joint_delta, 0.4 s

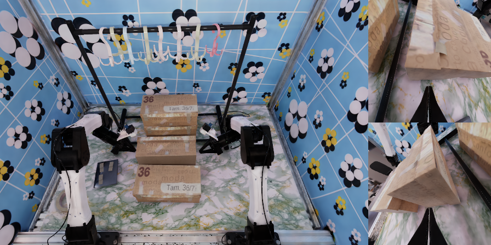R joints 4 138 101 -79 -63 -84, 373 -131 69, -26 87 -41, 85 0 -53, 0. L joints 4 131 99 -76 49 94, 378 202 73, -18 -77 -62, -96 -1 28, 0. Camera -118 -51 879, 64 1 -77, 0 -100 -1

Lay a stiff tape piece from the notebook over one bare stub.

R499507504479495492500 L499505498482494503500
